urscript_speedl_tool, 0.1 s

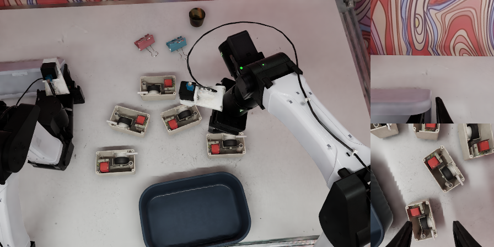R 86 749 320, -33 94 6, 18 0 98, 52. L -297 823 480, -12 9 99, 99 1 12, 12. Camera 878, 2 93 38, 100 -2 0

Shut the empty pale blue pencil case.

speedl(in_tool([0.000, 0.000, 0.000, 0.00, 0.00, 0.00]), a=5) # right
rq_move(110) # right
speedl(in_tool([0.000, -0.003, -0.003, 0.00, 0.00, 0.00]), a=5) # left
rq_move(156) # left
